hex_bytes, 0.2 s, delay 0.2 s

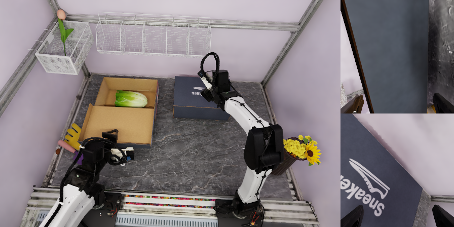R 235 714 644, 6 58 81, 69 -61 38, 91. L -230 782 366, 19 51 84, -12 86 -50, 91. Camera 908, 2 83 55, 100 -2 0

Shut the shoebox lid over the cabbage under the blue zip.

8008008008008008000007E46DB7A48197DD7F3000
